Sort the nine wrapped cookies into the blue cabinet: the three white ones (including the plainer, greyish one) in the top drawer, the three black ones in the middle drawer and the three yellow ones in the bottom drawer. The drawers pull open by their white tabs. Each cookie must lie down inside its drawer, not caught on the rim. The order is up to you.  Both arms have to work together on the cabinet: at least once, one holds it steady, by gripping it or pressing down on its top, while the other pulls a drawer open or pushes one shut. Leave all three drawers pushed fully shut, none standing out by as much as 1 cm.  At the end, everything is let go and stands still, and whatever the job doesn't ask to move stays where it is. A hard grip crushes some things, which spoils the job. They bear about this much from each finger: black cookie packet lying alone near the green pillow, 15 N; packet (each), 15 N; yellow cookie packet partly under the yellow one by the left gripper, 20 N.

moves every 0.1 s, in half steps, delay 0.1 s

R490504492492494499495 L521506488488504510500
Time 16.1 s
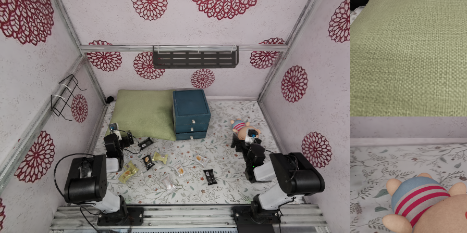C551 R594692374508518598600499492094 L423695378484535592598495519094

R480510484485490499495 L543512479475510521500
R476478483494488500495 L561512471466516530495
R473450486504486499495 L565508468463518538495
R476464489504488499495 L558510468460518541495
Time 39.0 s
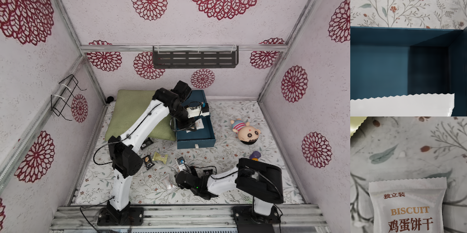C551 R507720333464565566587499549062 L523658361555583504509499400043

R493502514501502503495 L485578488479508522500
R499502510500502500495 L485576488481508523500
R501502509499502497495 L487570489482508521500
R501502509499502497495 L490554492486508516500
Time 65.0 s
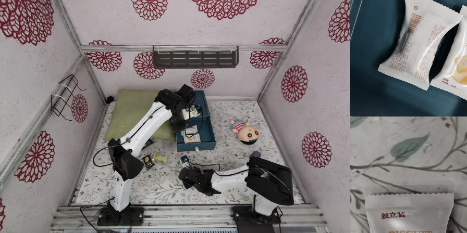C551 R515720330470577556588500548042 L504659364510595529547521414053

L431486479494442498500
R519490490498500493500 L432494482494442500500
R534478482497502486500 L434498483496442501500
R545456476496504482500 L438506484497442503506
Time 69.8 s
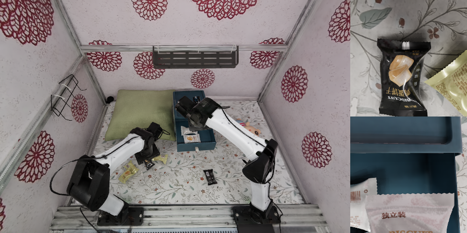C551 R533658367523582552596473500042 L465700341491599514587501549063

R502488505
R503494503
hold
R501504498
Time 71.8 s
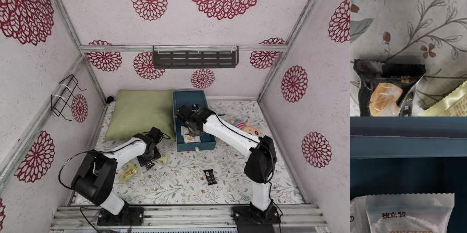C551 R535677370527582550595469499042 L466713344493598517588498548061

R499494502507498509500 L488556492495500502495
R495482502507498511500 L486550485492500504500
R491480501505498510514 L486536485492500504495
R492480499505498510512 L488526487493500502495
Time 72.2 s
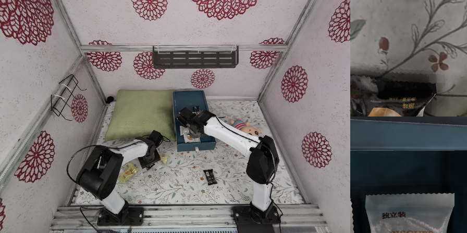C551 R536679371527581552595469499047 L465719344492598516588499548055

R492480499503498510506 L487518489495500502495
R491482497503498510500 L487516489
R493482495501498509500 L486516486493498502500
R495484496502498507500 L486516485493498502500
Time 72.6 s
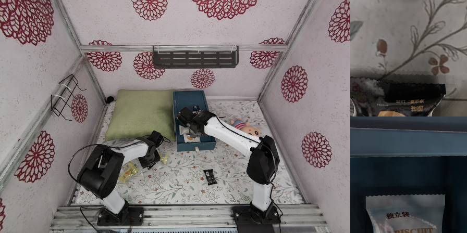C551 R536678371525582552596472499054 L465719344492598516588499548050

R496488499 L488516485493498502500
R498494499 L495510490
R507480488498500495500 L499504496498500499495
R513460475493500491500 L501500498500500500495
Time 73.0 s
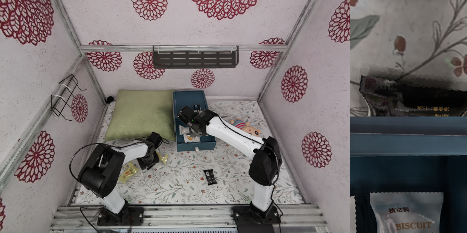C551 R536676370524582553596473499054 L464721342491599514587501548048

R509434474494500492500 L500500500500500500495
R502416475499502497500 L500500500500500500495
R490422469506500502495 L500500500500500500495
R482432462508500507495 L500500500500500500495
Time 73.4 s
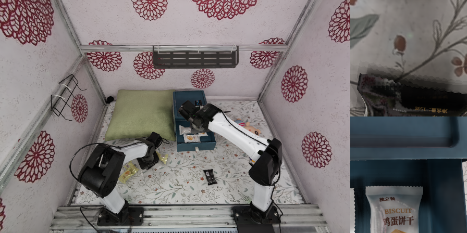C551 R535664369522581554597474499052 L464721342492599514587501548041

R477450447513498511495 L500500500500500500495
R474452442521498518500 L500500500500500500495
R478464431524498521495 L500500500500500500495
R481476429524498521500 L500500500500500500508
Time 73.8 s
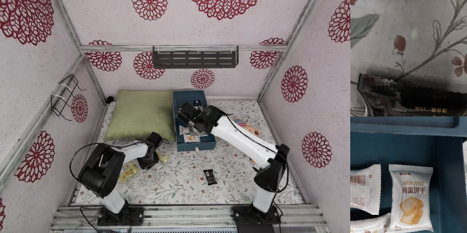C551 R531657358513580559598482503045 L464721342492599514587501548040

R479488433525500520495
R475496438527502520500
R470512449528504523500
R464522457528504527500
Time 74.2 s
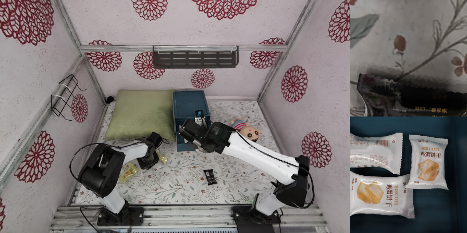C551 R528657344503575566599490507041 L464721342492599514587501548040

R473544475525504524500 L494482487495500502500
R479558488523504519500 L490464475490500505500
R484540503518506515500 L490464473490500505500
R494540511517506511500 L500440481493506502500
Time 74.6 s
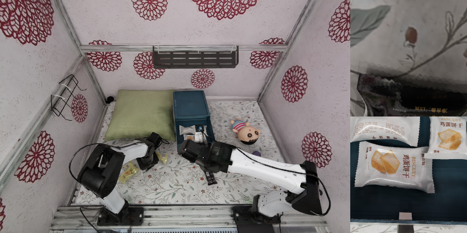C551 R527668338497571571600495508041 L462720339490599509587505548040

R506542513517506511500 L510424491496510499500
R512540508515504505500 L513428494499510497500
R503516510511504504500 L520430492499522496500
R489492513511504506500 L528434482495536496500
